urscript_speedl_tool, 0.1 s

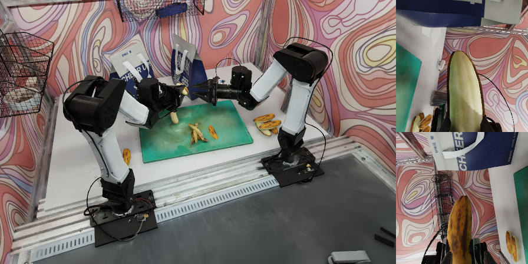R -14 536 840, -98 4 18, 1 99 -15, 30. L -65 525 823, 57 10 81, -1 -99 13, 25. Camera 709, -1 67 74, 100 1 0

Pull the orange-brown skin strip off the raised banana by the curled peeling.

speedl(in_tool([-0.003, -0.001, 0.034, 0.00, 0.00, 0.00]), a=5) # right
rq_move(170) # right
speedl(in_tool([0.000, 0.000, 0.000, 0.00, 0.00, 0.00]), a=5) # left
rq_move(192) # left
